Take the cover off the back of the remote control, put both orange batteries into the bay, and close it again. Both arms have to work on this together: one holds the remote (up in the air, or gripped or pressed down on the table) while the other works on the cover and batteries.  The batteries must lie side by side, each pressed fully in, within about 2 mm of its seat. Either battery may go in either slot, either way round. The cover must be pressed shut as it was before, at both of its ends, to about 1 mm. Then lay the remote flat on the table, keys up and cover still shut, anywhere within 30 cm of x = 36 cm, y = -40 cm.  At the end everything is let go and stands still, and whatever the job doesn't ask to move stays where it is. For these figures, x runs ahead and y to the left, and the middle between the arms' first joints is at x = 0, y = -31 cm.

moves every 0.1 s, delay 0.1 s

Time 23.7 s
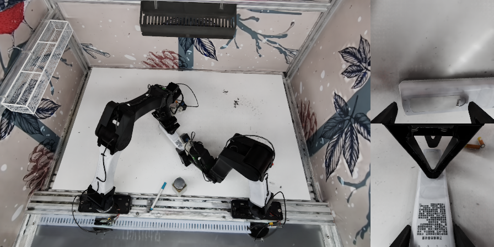C561 R499736350446551567578500562049 L482730371504600496562495422087

R523537484490500484490 L497512499497499501500
R523537484490500484490 L497513498497499502500
R523537484490500484490 L497514498497499502500
R523537484490500484490 L497513499497499502500
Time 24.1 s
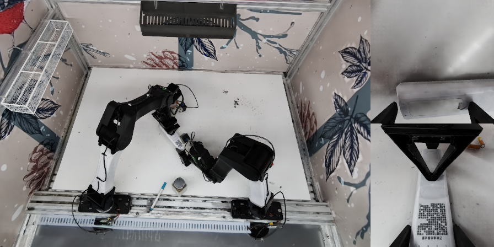C561 R499736350446551567578500562049 L481732371503600495562494422087

R523537484490500484490 L497515498496499502500
R523537484490500484490 L500500500500500500500
R523537484490500484490
R523537484490500484490
R523537484490500484490
R523537484490500484490 L500493500
R523537484490500484490 L500485500
R523537484490500484490 L500471501
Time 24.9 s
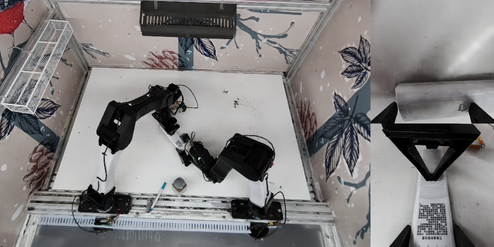C561 R499736350446551567578500562048 L481732371503600495562494422087

R523537484490500484490 L500458503502500499500
R523537484490500484490 L501466505503499498500
R523537484490500484490 L500479503504499498500
R523537484490500484490 L499490502503499498500
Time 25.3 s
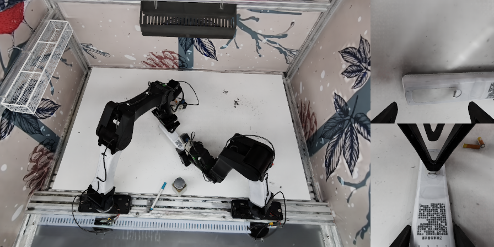C561 R499736350446551567578500562048 L482726371503600495562494422087

R523537484490500484490 L500496503504499498500
R523537484490500484490 L500499504504499498500
R523537484490500484490 L501499506505499497500
R523537484490500484490 L502496508505499497500
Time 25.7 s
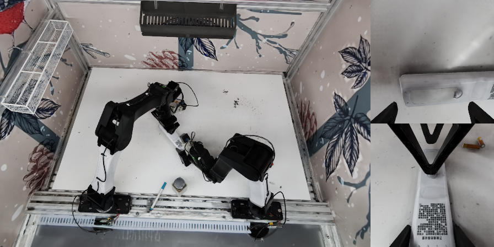C561 R499736350446551567578500562048 L481728371503600495562494422087

R523537484490500484490 L502494508505499497500
R523537484490500484490 L501492507505499497500
R523537484490500484490 L500491505504499498500
R523537484490500484490 L500490505503499498500
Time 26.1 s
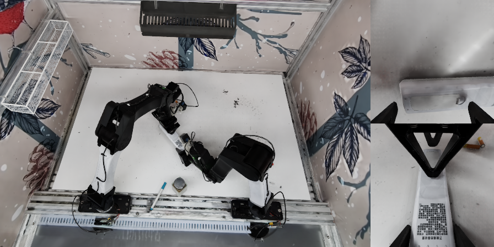C561 R499736350446551567578500562048 L482730371504600496562495422087

R523537484490500484490 L501488506504499498500
R523537484490500484490 L501488506504499498500
R523537484490500484490 L501488506504499498500
R523537484490500484490 L500488506504499498500
R523537484490500484490 L500488505503499498500
R523537484490500484490 L500489505503499498500
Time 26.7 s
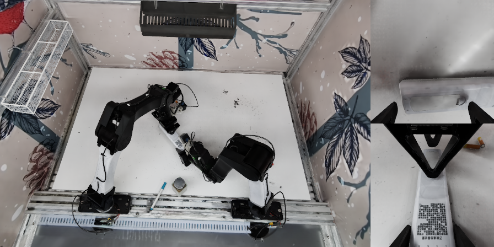C561 R499736350446551567578500562048 L482730371504600497562495422087

R523537484490500484490 L500492504502499498500
R523537484490500484490 L500492503
R523537484490500484490 L500492503
R523537484490500484490 L501492503
R523537484490500484490 L501492503
R523537484490500484490 L501492503
R523537484490500484490 L501492503
R523537484490500484490 L501492503
R523537484490500484490 L501492503
R523537484490500484490 L501493503
R523537484490500484490 L501495502
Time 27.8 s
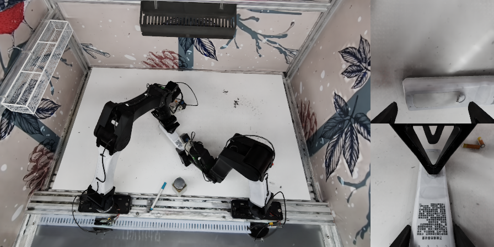C561 R499736350446551567578500562048 L481728372505600498562495422087

R523537484490500484490 L501497502
R523537484490500484490
R523537484490500484490
R523537484490500484490
R523537484490500484490 L501502500
R523537484490500484490 L500505498499499500500
R523537484490500484490 L500506498
R523537484490500485490 L499508496498499501500
R523537484490500484490 L499511496497500501500
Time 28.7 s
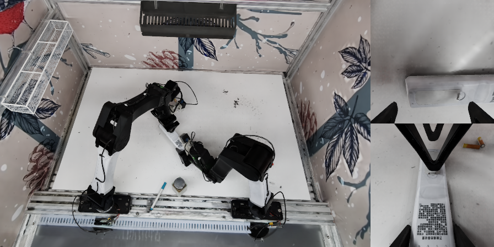C561 R499736350446551567578500562048 L481727372506600499563496422087

R523537484490500484490 L499511496497500502500
R523537484490500484490 L498514495496500502500
R523537484490500484490 L498517494495500502500
R523537484490500484490 L498517495496500502500
R523537484490500484490 L498520494495500503500
R523537484490500484490 L497523493494500503500
R523537484490500484490 L497523493494500503500
R523537484490500484490 L497525492493500503500
R523537484490500484490 L497527491493500504500
R523537484490500484490 L497526492493500504500
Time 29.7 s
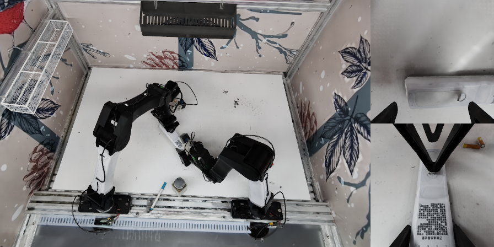C561 R499736350446551567578500562048 L481728372505600498563495422087

R523537484490500484490 L496527492493500504500
R523537484490500484490 L496527492493500504500
R523537484490500484490 L497525493494500503500
R523537484490500484490 L497525492494500503500
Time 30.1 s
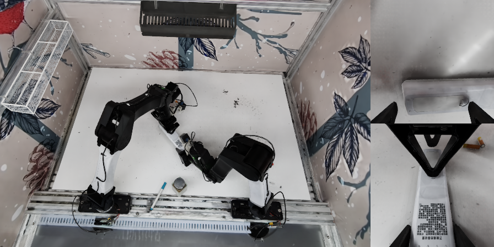C561 R499736350446551567578500562048 L481731372504600497563495422087

R523537484490500484490 L497526492493500503500
R523537484490500484490 L496526491493500504500
R523537484490500484490 L496528490492500504500
R523537484490500484490 L496527490493500504500
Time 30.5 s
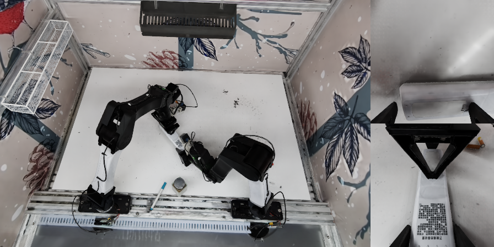C561 R499736350446551567578500562048 L481732372504600496563494422087

R523537484490500484490 L500500500500500500500
R523537484490500484490
R523537484490500484490
R523537484490500484490
R523537484490500484490 L498507498499500501500
R523537484490500484490 L497512497498500502500
R523537484490500484490 L495512499
R523537484490500484490 L494511500499500503500
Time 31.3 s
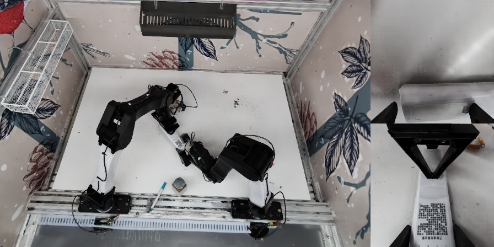C561 R499736350446551567578500562048 L481733372504600496563494423087

R523537484490500484490 L493511500499500503500
R523537484490500484490 L493511500499500503500
R523537484490500484490 L495511498498500503495
R523537484490500484490 L496511496497500503495
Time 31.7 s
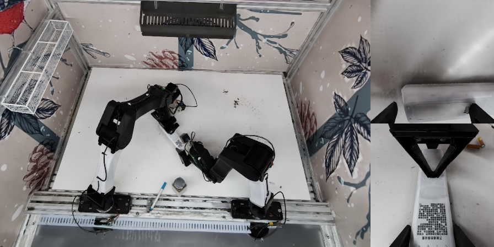C561 R499736350446551567578500562048 L481733373504600496563495423087

R523537484490500484490 L496511496497500503495
R523537484490500484490 L495511497498500503494
R523537484490500484490 L495511497498500503495
R523537484490500484490 L495511498499500503494
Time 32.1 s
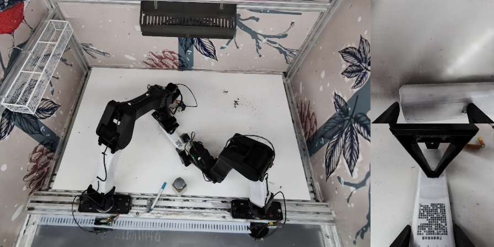C561 R499736350446551567578500562048 L481733372505600495563493423081

R523537484490500484490 L494511498499500504494
R523537484490500484490 L494511498499500504494
R523537484490500484490 L493511498499500504494
R523537484490500484490 L493511498499500504495
